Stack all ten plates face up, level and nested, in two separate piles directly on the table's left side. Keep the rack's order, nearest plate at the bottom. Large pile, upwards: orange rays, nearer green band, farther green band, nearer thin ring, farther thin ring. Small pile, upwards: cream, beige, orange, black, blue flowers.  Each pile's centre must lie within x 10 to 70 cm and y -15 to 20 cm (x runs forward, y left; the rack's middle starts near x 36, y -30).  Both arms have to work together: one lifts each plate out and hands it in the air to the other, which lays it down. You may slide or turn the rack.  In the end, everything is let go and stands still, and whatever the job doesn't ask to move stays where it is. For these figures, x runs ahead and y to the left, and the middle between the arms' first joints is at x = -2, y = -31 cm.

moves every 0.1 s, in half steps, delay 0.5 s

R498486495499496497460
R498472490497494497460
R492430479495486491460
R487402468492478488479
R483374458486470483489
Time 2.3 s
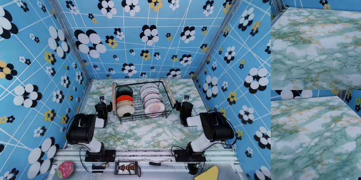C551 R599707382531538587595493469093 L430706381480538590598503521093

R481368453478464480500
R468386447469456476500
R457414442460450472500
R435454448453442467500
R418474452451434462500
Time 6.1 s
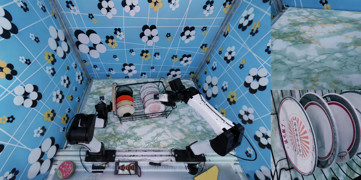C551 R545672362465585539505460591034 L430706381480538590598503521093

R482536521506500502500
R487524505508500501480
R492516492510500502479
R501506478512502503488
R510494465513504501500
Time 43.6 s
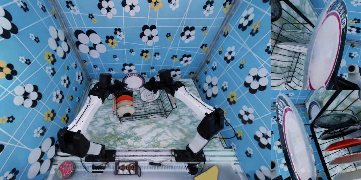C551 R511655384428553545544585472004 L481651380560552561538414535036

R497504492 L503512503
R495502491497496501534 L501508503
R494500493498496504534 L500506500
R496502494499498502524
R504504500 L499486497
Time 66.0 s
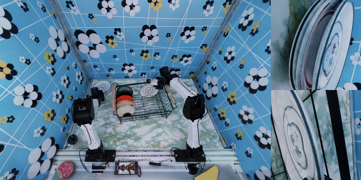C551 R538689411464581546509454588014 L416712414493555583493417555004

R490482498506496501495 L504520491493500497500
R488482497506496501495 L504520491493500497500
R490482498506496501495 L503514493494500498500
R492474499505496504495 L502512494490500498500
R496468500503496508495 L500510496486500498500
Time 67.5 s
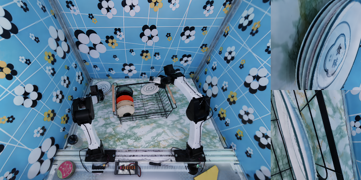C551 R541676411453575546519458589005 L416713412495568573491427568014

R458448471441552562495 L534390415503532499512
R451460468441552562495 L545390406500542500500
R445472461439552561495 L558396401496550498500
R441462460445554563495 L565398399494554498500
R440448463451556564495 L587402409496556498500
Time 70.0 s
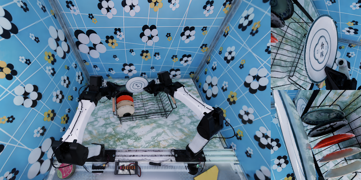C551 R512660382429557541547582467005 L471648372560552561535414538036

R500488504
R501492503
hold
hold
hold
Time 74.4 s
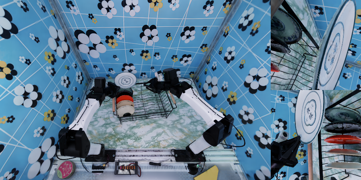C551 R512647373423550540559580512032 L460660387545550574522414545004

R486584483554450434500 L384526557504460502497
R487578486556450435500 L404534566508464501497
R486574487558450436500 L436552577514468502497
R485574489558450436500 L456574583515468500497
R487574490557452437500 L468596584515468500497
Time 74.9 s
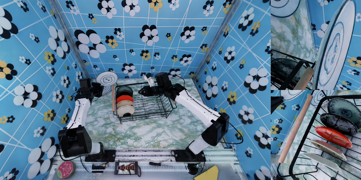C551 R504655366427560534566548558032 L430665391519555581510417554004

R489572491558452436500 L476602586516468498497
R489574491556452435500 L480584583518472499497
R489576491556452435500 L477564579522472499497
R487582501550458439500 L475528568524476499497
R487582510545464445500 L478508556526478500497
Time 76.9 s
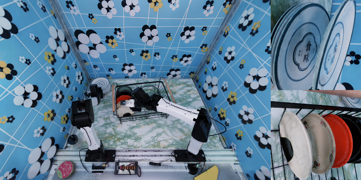C551 R487677358448574542502452588032 L414702415488553584492415552004

L501496503
hold
hold
hold
hold
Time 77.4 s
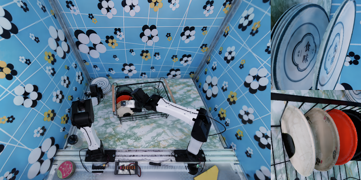C551 R488678357449575542502452588032 L414702415488552584492415552004

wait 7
R495508502 L502510496496504498497
R489516506 L501518494497506497497
R478532515 L504534491496512494497
R469542522503500503500 L506550487494516489497
R466540524 L506554487496516489497
R466532524505500504500 L502550486497514492497
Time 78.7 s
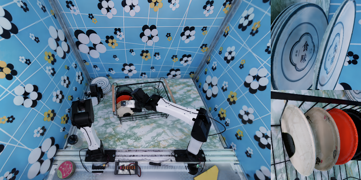C551 R488678357450576542502452588032 L414702415488552584492415552004

R468516523506500507500 L504536486500510496497
R472506520506500507500 L507524490502508496497
R477490518508500508500 L504514491503506497497
R480482515508500508500 L503510493503506497497
R484478513508500508467 L502512490502504496514
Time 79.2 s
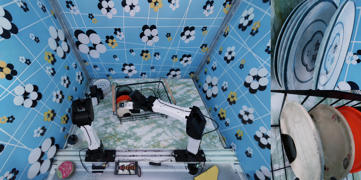C551 R485689360452578540500454589032 L415709415494556583491417556004

R485476511508500508467 L503514488501504498510
R487478510506500507487 L502516486499504497507
R491482507505498504494 L502524481494504498500
R491482507505498504494 L502526481493502497500
R491482507505498504494 L500522485493502497500
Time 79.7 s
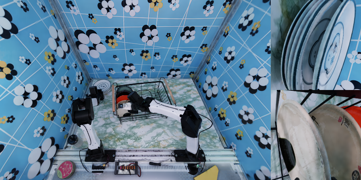C551 R483692361452578541500454589013 L416709415496555583492417555006

R491482507505498504494 L502516490494500498500
R495476507503500508494 L502510494490500498500
R498474504504502511494 L502510494486500498500
R514460504504504517494 L502508494476500496500
R525442502503504523494 L500498500467500495500
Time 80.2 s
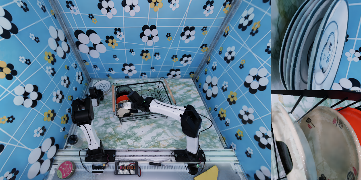C551 R483692362451577541501453588006 L415710414498554584492416553014

R546416504501506533494 L502488490467500495500
R556392507500508541494 L504482476471500496500
R550386510490516548494 L507466457481500498500
R539392510478524551494 L508440447492498499500
R529412514463538551494 L507400442506500502500
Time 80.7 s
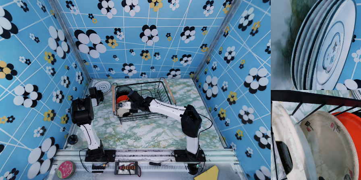C551 R483690363449575541501453588006 L416712413499561579491421560014

R525426517450548550494 L509394432508502501500
R523424523443556552494 L519398421504514502522
R525420524440558553494 L529402412497526501522
R524436521436560553494 L542402403490538502512
R523456518430562551494 L554404395486546503500
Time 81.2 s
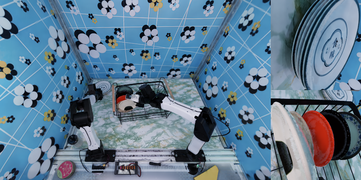C551 R494674369438564546524460588006 L416702409500565576491424564014

R515480511429564550494 L568406397484552502500
R508496508427564549494 L580402399486556503500
R504506506428564547494 L606418406484558502500
R504504511429566548494 L628434409482558501500
R505498513431568549494 L645448414482558501500
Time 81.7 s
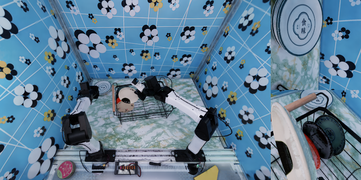C551 R498660376436559549560499580006 L420677396509558581502419558036

R506494516433570550494 L657450417482558501500
R508492517434570548494 L649448420484554502500
R509494519434570548494 L639444425486548503500
R512496518435570546494 L606458435488538503500
R512500518435568544494 L578476444486528503500
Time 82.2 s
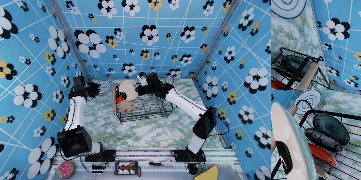C551 R498659378438561549578544545006 L437657384533559574525419553036

R510502513446558535494 L539500460484514502500
R511502509457546529494 L517512470484506502500
R511502505472532519494 L507514479487502501500
R510502502483522510494 L505512483487502501500
R508500501491514505494 L505510483488502502500
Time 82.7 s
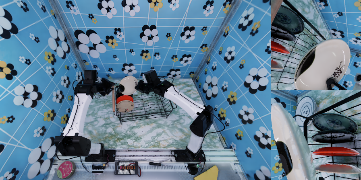C551 R497657381439563549569572493006 L463645375553560560543420542036

R507500503495510502494 L505510483488502502500
R507500503497508501494 L506506485491502501500
R507500503497508501494 L504504491
R506500502497506501494 L500502496
R506498502
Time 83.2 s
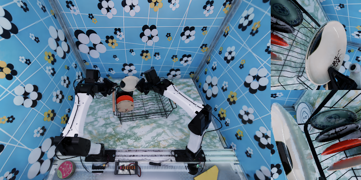C551 R498658382440564548557576469006 L465645373554562557544422544036

hold
hold
hold
hold
L507504505
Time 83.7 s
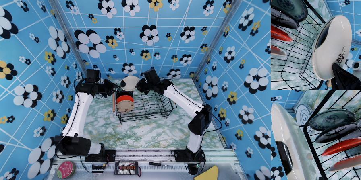C551 R498658383441565549555576465006 L465646371554565554544424547036

L513512510502500496500
L530528522501500492500
L545546532499498487500
L551556539498496484500
L552552546501494483500
L541538546504494486500
L532528542505492489500
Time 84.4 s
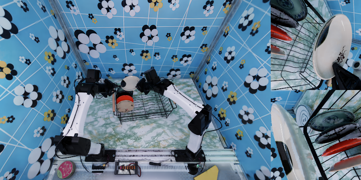C551 R499658383442565549555576465006 L467647372555564554544423546036

L518516534505492493500
L509514524503492497500
L504512517501494498500
L500514511
L499516508498494499464
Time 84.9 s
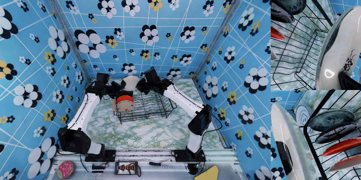C551 R499657383442565549555576465006 L477657377561560551539421547036

L499514506500494500464
L498514506500496500487
R500506496 L500510504
R500506496 L499510502
R500506496 L497508501
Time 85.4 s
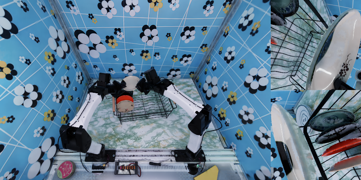C551 R499657383442565549555576465006 L478657379561559553537419546014

R498504495500498500532 L498506499
R497502497499498502532 L498504499
R497502497499498502522 L497504497
R500506496 L501494498
R502508496 L503490499
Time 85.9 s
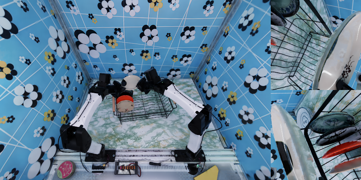C551 R500657384443565550555576465006 L479658380562558553535419547005

R503504497 L503490499
R510492491 L503490499
R517484486 L503490499
R530470471503498497500 L488492497499494497497
R541458461507494494500 L476492496500490500497
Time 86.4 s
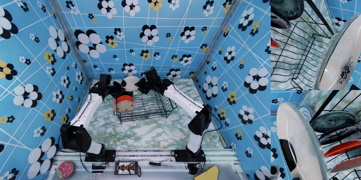C551 R499658383442564549555576466037 L478660380560560554537420547005

R536474461516480483495 L436494492499476502497
R526498465527468472495 L402496486498466504497
R509532473536456461500 L360502481498450506497
R498552480543448455500 L341508480497442507497
R489546485550440454500 L334514477496440509497
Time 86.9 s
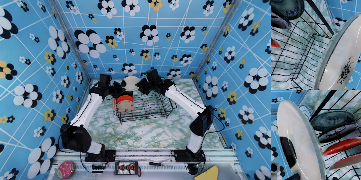C551 R501654380441563550555577467037 L478660380560560554537420548005

R483532484556436456500 L332516476494440508497
R479522482559434458500 L340526477494442508497
R479518482561432459500 L349534477494444508497
R478520484561432459500 L377560478495450507497
R480524485561432459500 L397578482498456506497
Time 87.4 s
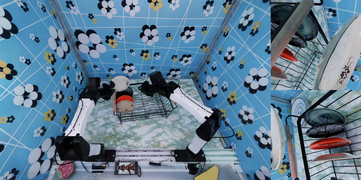C551 R505659375443567548574567497032 L453659377540561569524421556005

R478526484561432459500 L427604488502462505497
R479526482562432457500 L442616497507466505497
R479522482561432459500 L450618505511468505497
R481524483561434459500 L450612511515468506497
R482526486559436458500 L447596517518470508497
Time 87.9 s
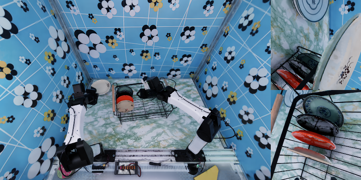C551 R503667372442567546580539546032 L425669371512567574507426566005

R482528486560436456500 L450588520518472508497
R476530494553444462500 L454558522518476508497
R472538503547452466500 L459530524520480509497
R473540512533468475500 L466498524520484509497
R473546517520480483500 L472486520517488507497
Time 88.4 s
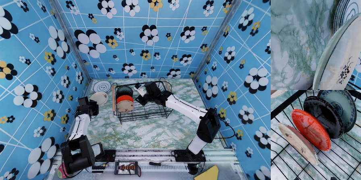C551 R500676368441568543554494584032 L420702366500571571495430571005

R482542512509490489500 L477486514511490505497
R488530508503494493500 L480494507507492503497
R492522503502498494500 L483498504504492502497
R492522503 L484500502504492502497
R493522501 L487502499501494503497
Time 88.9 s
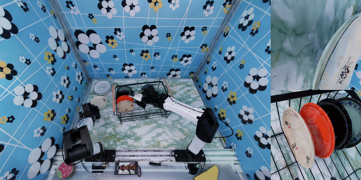C551 R496679368440566544531468590032 L416709368494567574492426566004

R496524500498500495500 L492504499
R496522500496500494500 L494504498
R499516502
R500506500
hold
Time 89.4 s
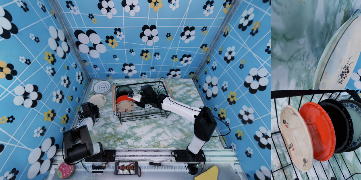C551 R495680369440566545529465589032 L415708369491564576491424564004

R501494498
R500494500
R500492500
R499492502
R499492502
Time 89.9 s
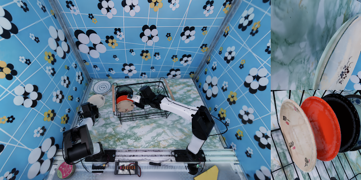C551 R494684369442568544528465590032 L414708369490565576491424564004

R498496499
hold
hold
R492504503 L503508499499502497497
R486512507 L503516497498502495497
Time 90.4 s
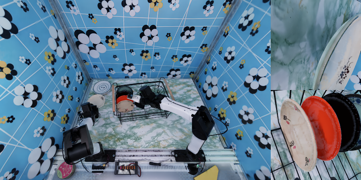C551 R494683369442568544527465590032 L414708369490565576491424564004

R475526513502502501500 L504534495495504491497
R465540520 L504544495494508489497
R461542525 L505542498496508489497
R464534528503504503500 L508534501499510491497
R468520528504504506500 L510516507504510495497
R474512526506504507500 L509504510505508498497
R479506519504504506500 L507496509506506501497
R486502513502502505500 L507494509506506501497
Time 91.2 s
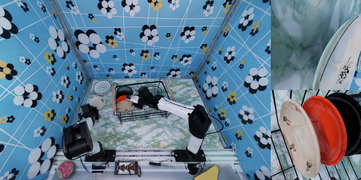C551 R490689370443570543526465590032 L413716367492569572487428568004

R490500509502502505467 L508496508504506500514
R492500508502502505467 L508498506503506499510
R493502506500502504487 L509500504501506498507
R494502504 L509504499
R495502502 L507504499
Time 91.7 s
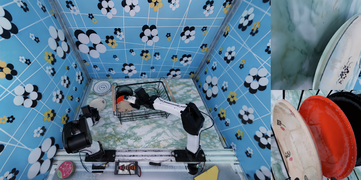C551 R487692373443569544527464590032 L413718367494569572487428568004

R496502500 L505502498
R496502500 L503502499
R498496499499500506496 L501504498494500498500
R501488498501500509496 L499504497490500498500
R514470497504502517496 L499502497482500497500
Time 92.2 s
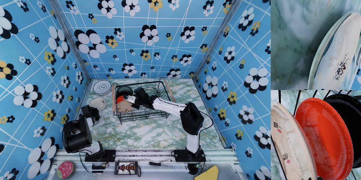C551 R486692374443568546528463589004 L414718368496568574488427567014

R528450497505502524496 L497496501475498498500
R545422497506504533496 L499486491475498498500
R555398498503504538496 L501482477475498498500
R549380502492512544496 L504468456483498499500
R536374502480520548496 L503444447491498501500
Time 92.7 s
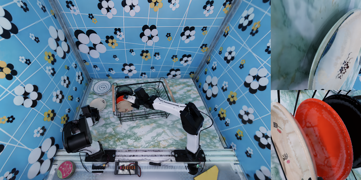C551 R486692374441567546529465589004 L414718367498570571488429570014

R525384508465532546496 L503414447501500503500
R521394511451540544496 L504398450506500502500
R523398517442548543496 L518382462506514501522
R528404516436552542496 L533372475504526500522
R530430511431554540496 L548366486501540498512
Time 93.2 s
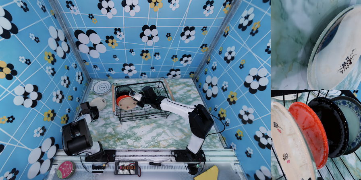C551 R495682376434556549543475587004 L415712365500576565488435575014

R527452507427554538496 L558366488499548497500
R523478501426554536496 L573372488497554497500
R519492502424554535496 L584384488495556496500
R516496503424554535496 L609410494493558495500
R515488504426556536496 L633430500493558495500
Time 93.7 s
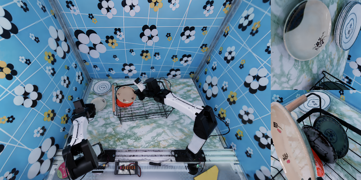C551 R496664380432554550566517573004 L417686362503569572497428569036

R514482504428556537496 L648442505495558496500
R515478504428556537496 L646442510499554497500
R517480505430554535496 L635440514501548498500
R517482505431552534496 L629438518503546499500
R517488501442544528496 L598452514502534501500
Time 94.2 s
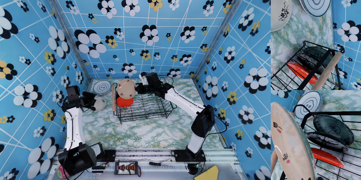C551 R497661381435560546575558532004 L433660366528566570522425562036

R516490498456534520496 L571464507502524501500
R515492496473522512496 L534484497498512499500
R514490497486512507496 L514492493
R513488501495506502496 L503494493
R513486501 L503494493
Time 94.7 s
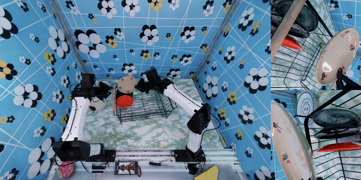C551 R497658383435564541562576480004 L462648372551564557542423548036

R512486503 L502494494
R513486501 L502492494
R510486502 L502494496
R508490501 L502496496
R504490500
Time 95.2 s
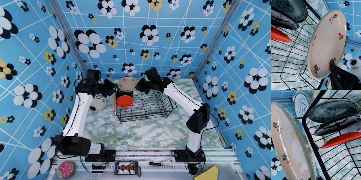C551 R497659382434565538555576465004 L465647372554564555544423547036

R504492500
R503492499
R503492499
R502492501
R503492499
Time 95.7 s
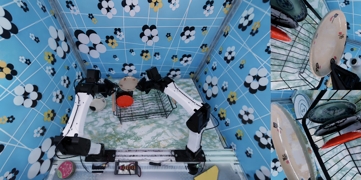C551 R498658382435566538555576464004 L466646371554564554544423547036

R502492501
R503492499
R503492499
R503492499
R501492498
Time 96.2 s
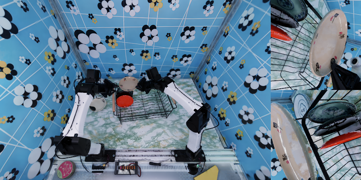C551 R498658382435566538556575465004 L466646371554564554544423547036

R501494498
R500496500
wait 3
L504506506
L509512510
L518528523
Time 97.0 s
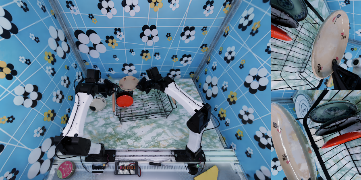C551 R499657382435565539555576466004 L466646371554564554544423547036

L526546535
L527562544500496500500
L525566548499492502500
L518552545502492501500
L513536540504490502500
L504526532502490501500
L499522523502492501500
